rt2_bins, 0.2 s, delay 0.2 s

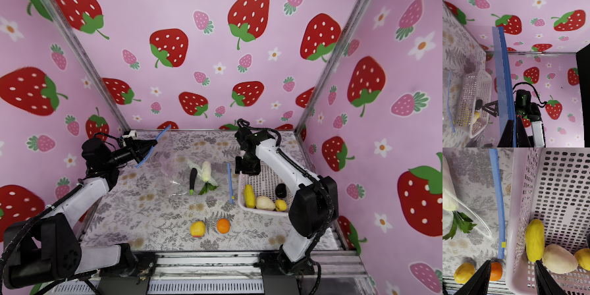R 321 -156 161, 7 10 -99, -3 -99 -10, 52. L 379 213 307, 56 -83 -1, 2 0 100, 3. Camera -51 -55 796, 64 0 -77, -1 -100 0

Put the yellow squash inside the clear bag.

0 125 118 123 129 131 129 74 128 128 128 128 128 128 255
